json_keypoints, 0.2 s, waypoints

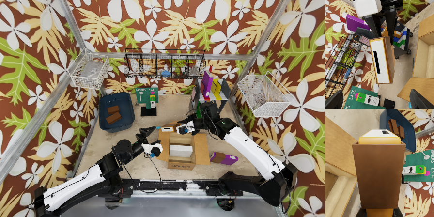R 266 -55 257, 32 73 -60, 70 24 67, 25. L 190 77 278, 67 -73 -10, -44 -29 -85, 81. Camera -130 44 880, 63 0 -77, 1 -100 1
{"right": {"points": [227.8, -142.8, 328.3, 250.7, -60.1, 241.5, 282.1, -49.3, 271.7]}, "left": {"points": [109.3, 165.3, 289.2, 167.9, 62.7, 234.8, 212.1, 91.9, 320.3]}}

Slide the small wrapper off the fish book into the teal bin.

{"right": {"points": [223.5, -134.9, 335.6, 257.9, -39.4, 270.7, 268.5, -34.4, 286.9]}, "left": {"points": [109.3, 165.3, 289.4, 167.8, 62.6, 234.9, 212.2, 91.9, 320.6]}}
